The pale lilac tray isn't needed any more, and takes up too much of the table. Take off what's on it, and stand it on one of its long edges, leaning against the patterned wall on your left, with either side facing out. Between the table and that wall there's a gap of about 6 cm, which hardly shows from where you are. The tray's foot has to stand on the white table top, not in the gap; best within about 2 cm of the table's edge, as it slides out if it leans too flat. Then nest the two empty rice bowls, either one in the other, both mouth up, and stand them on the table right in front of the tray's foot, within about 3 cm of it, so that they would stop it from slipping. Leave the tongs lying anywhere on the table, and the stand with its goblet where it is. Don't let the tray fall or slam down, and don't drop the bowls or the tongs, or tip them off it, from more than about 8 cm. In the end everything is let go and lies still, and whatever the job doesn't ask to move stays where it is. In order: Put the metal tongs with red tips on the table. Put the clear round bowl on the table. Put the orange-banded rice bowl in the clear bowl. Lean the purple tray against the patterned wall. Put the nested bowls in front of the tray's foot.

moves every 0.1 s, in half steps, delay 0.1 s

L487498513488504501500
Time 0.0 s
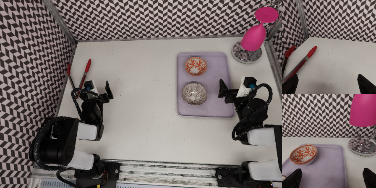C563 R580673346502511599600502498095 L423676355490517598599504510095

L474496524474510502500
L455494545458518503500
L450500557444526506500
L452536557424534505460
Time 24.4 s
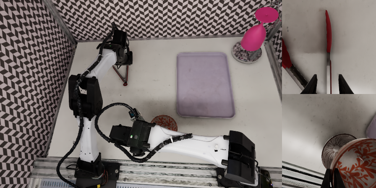C563 R489677292515593534585470543004 L454691399504590544599501488035

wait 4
R498520498
R498540496
R498560494
R499576492
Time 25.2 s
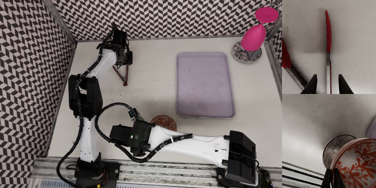C563 R489681292515593534585470543004 L454691399504590544599501488035

R496570494
R494562496
R492556497
R496556494
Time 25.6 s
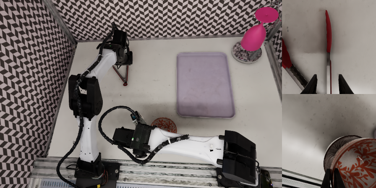C563 R489686292514593534586471543004 L454691399504590544599501488035

R500548494
R502542494
R504536494498500494527
R506534494498500494527
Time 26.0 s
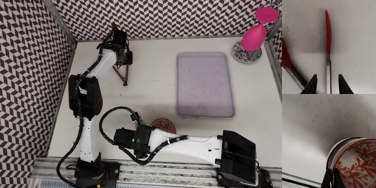C563 R488688293512593535586473543010 L454691399504590544599501488035

R505534492498500494519
R505534492498500494500
R506532494498500494500
R504524496
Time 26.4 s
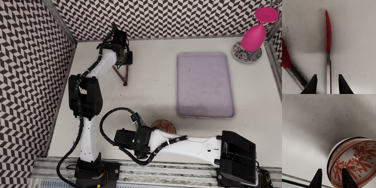C563 R488690292513593535586472543029 L454691399504590544599501488035

R504520498
R502514498
R502506498
hold
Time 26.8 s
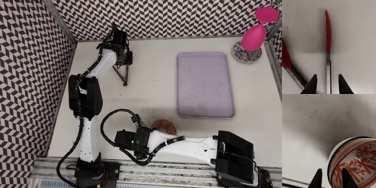C563 R489692292514593534586471543029 L454691399504590544599501488035

hold
hold
R496472496 L527496486497502490500
R489444493 L556490472495502480500
R522422503 L599488449490504465500
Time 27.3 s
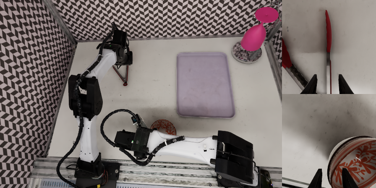C563 R488689291514593534585471543029 L457691398507590543599498488035

R557412512 L636486433487506451500
R614428524 L659496421484506443494
R643432535 L663502423484506439494
R653442542 L661512427484504437500
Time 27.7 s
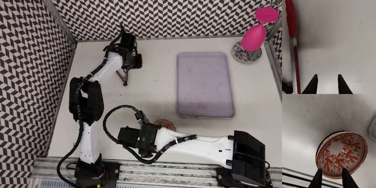C563 R501681294516593534586470542029 L476691387527589536596477485029

R645452540 L662516433484502435500
R637458539500492502500 L660520437486502435500
R633462539500490504500 L662522439486502435500
R631462537500490504500 L643516450490502441500
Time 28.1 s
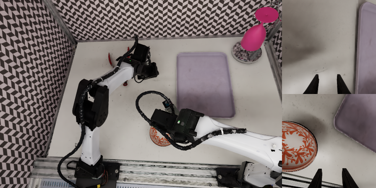C563 R530675302519593533587469538029 L502699372554580526584447487029

R631464535500488504500 L626512464492500446500
R629464536500486504500 L581506487495500462500
R629466536500484504500 L548506501498498476500
R627468534500482504500 L522514507497498486500
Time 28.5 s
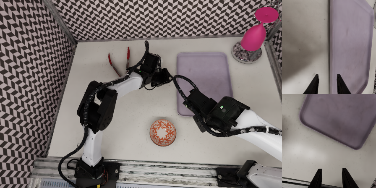C563 R554670308519593532589469535029 L514697369567569526573433487029

R623470534500478504500 L512524503495500492500
R600474529500476504500 L506530500494500496500
R576476527500474504500 L506532496494502498500
R533480518502474506500 L504532496494502500500
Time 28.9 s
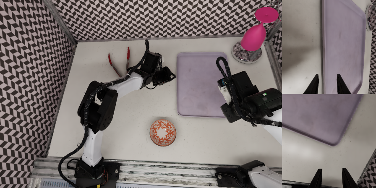C563 R573669312521593529588469535029 L515697370569567527572431487029

R503480514507478508500 L500526496
R487478513509482507500 L500514498
R487478513511488507500
R489478513511492507500
